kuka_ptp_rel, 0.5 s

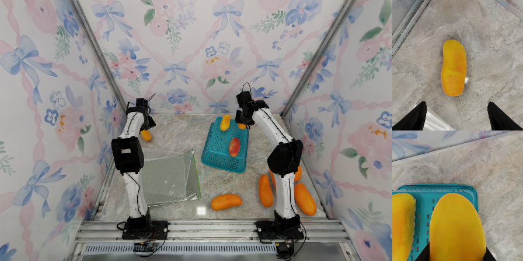R joints 16 129 130 -64 17 27, 528 -203 182, 49 -15 -86, -26 -96 2, 44. L joints 6 130 119 -56 -10 -27, 528 389 115, 36 20 -91, 57 -82 4, 76. Camera -113 73 882, 63 0 -78, 0 -100 0

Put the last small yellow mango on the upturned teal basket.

R: PTP_REL {A1 2.05, A2 4.40, A3 4.91, A4 -0.68, A5 0.95, A6 1.92}
R: GRIP(39.8)
L: PTP_REL {A1 0.72, A2 2.39, A3 -3.98, A4 7.66, A5 -0.99, A6 1.72}
L: GRIP(76.4)
